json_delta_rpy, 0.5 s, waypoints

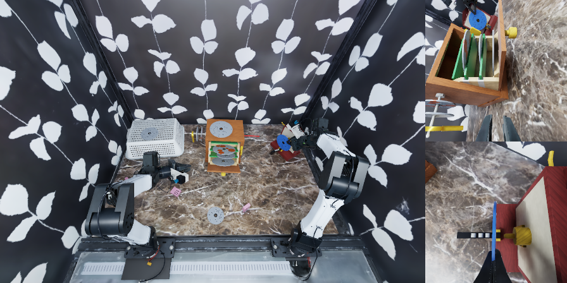R 477 -376 134, 57 31 -76, 49 -87 1, 3. L 319 165 126, 39 -86 -33, -59 4 -81, 13. Camera -122 56 856, 64 -1 -77, -1 -100 1

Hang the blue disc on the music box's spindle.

{"right": {"position": {"x": 5.1, "y": -10.4, "z": 0.7}, "rotation": {"roll": 0.9, "pitch": -0.1, "yaw": 0.9}, "grip": 0.00}, "left": {"position": {"x": 0.1, "y": -0.2, "z": 0.1}, "grip": 0.13}}
